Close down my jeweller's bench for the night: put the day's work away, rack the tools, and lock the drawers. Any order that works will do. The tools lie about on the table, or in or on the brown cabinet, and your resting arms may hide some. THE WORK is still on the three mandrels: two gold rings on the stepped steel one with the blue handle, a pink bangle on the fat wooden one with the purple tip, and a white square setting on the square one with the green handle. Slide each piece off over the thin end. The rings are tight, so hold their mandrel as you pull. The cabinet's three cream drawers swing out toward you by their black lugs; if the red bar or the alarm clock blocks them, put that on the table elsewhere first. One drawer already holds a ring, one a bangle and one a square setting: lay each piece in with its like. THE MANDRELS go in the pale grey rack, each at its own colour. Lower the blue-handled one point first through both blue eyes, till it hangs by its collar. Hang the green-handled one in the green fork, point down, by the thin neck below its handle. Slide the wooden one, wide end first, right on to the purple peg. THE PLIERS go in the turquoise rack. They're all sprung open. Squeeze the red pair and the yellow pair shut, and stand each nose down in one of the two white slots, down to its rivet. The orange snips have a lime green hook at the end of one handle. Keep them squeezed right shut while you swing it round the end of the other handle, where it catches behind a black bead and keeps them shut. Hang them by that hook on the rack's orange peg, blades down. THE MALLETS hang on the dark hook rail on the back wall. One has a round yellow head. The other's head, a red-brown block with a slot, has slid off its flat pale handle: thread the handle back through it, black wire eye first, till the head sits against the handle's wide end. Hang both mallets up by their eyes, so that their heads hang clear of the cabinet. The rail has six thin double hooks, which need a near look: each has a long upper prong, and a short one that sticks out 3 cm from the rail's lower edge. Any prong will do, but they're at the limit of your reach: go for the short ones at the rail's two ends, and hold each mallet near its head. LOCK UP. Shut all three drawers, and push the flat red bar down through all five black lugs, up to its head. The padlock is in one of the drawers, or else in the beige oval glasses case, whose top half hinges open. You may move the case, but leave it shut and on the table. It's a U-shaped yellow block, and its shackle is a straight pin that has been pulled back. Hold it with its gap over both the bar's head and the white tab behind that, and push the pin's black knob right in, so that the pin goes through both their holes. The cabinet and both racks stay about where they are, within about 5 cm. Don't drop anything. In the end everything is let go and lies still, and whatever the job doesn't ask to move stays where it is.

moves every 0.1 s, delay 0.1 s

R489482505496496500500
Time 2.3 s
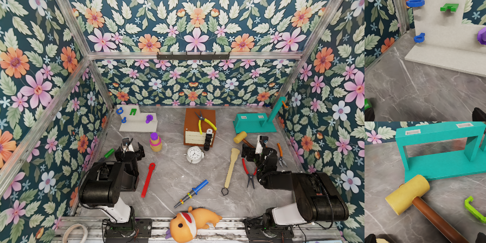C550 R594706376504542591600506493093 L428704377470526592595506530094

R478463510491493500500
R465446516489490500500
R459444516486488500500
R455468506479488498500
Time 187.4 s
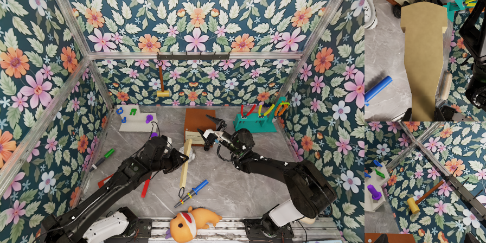C550 R520655372421485560544419539071 L501667337576552539551415512020

R489504465517495489500 L494454482500509474490
R491505468516496490500 L498458481501511475490
R492507470514497490500 L500461483501512477490
R491509467513496490500 L496463483502511477490
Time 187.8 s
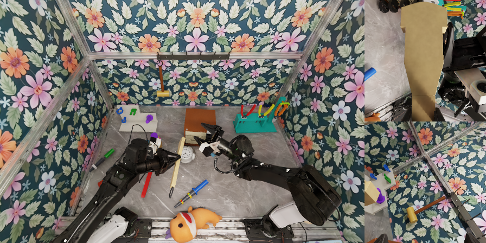C550 R515656362416485553533410527071 L496661335585537537533407516020

R494505475510497493500 L499464485504510482490
R497506481508498494500 L505466485506511486490
R497509483507499494500 L508470487506510490490
R497510481506498494500 L507474490506508492490
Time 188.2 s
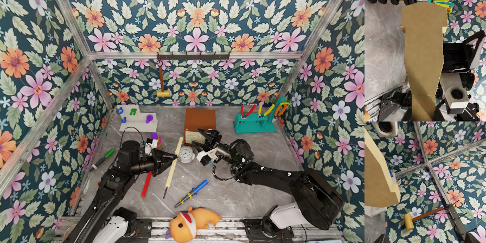C550 R512656357414485549527406519071 L494658333589529535524404517020

R497508482506498495500 L505476492505507493490
R499506484505499495500 L505477492506507494490
R499507485504499495500 L504479493505506495490
R499508485504499495500 L503483494505504496490
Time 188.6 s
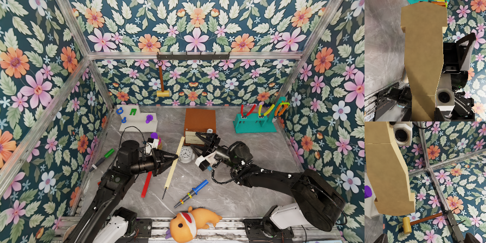C550 R511656353413485546524404513071 L495656332592525531521403515020

R499510486503499495500 L502486496504503497490
R500512489501500495500 L501489499503501498490
R501512491500500496500 L500494500
R502511493499500497500 L500498501
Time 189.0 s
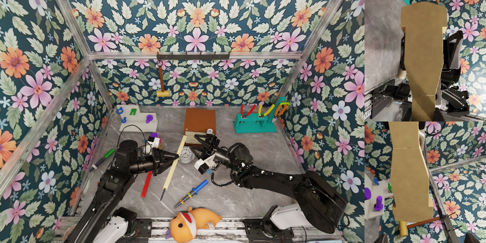C550 R510656351412485545521403509071 L496652331593521530518402510020

R503510494498500497500 L499502501
R503510494498500498500 L499502501
R503510494498500498500 L499502501
R502508495 L500502501
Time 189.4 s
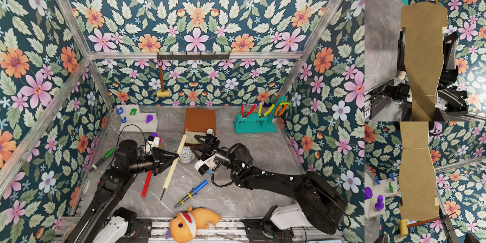C550 R510658350412486545520403510071 L496651331593520530518402510020

R501504498 L500502501
L500502501
L500502501
L499502501
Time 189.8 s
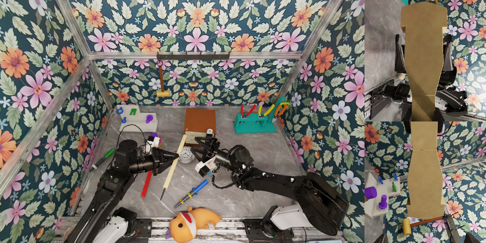C550 R511659350412487545519402511071 L496651331593521530518402510020

L500502501
L500502501
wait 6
R491498505
R484497508
R483496509500501500500
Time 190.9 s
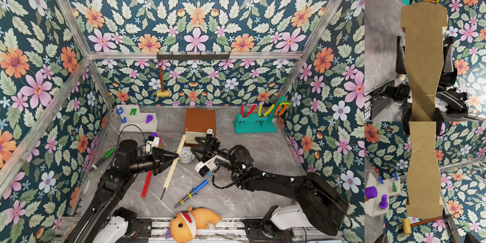C550 R510659350411488545519402511071 L496652331593521530519402511020

R481494511
R483494511
R483494511
R486496509
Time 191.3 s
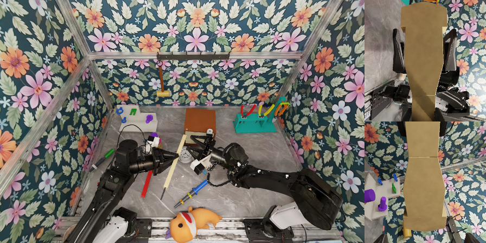C550 R505658352412488545519403511071 L496652331593521530519402511020

R488496508
R488496508
R486496508
R486496507
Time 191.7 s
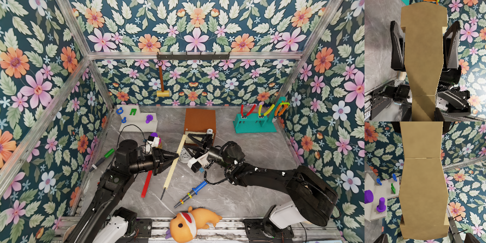C550 R503658354412488546519402511071 L496652331593521530519402511020

R487496507
R490497506
R492497505
R493498503
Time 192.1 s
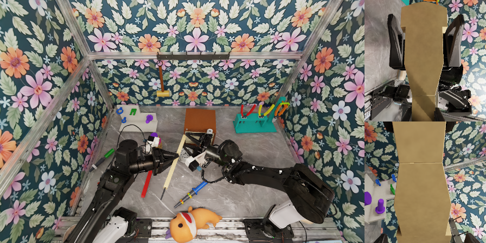C550 R501657355412488546519402511071 L496652331593521530519402511020

R493497503
R494497503
R494497503
R495498503
R497499501
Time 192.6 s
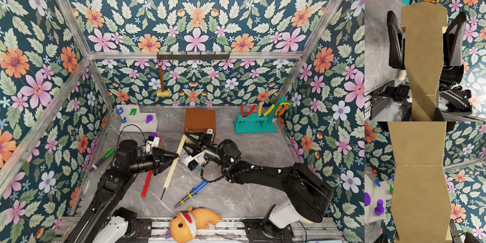C550 R500657355412488546519402511071 L496652331593521530519402511020

hold
hold
hold
R500499500501500500460
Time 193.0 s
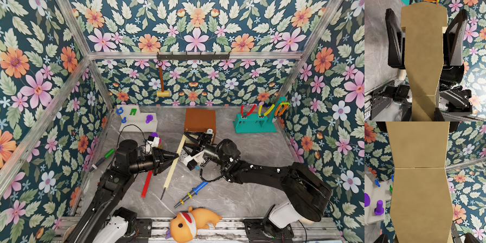C550 R500657355412488546519402511071 L496652331593521530519402511020

R500499500501500500460
R500500500501500500460
R500499500501500500460
R500499500501500500460
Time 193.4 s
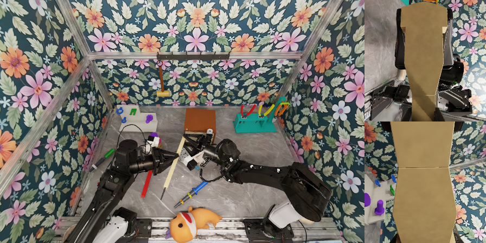C550 R500657355412488546519402511045 L496652331593521530519402511020

R500499500501500500460
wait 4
L500501499500500500526
L500501500499500500526
L500501500499500500522
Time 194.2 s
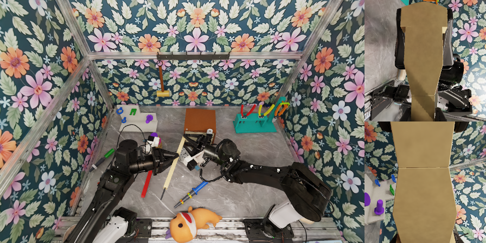C550 R500657355412488546518402510045 L496652331593521530519402511044

R500498500
R500497500
R500497500
R500497500 L490498496
R500498500 L481496493
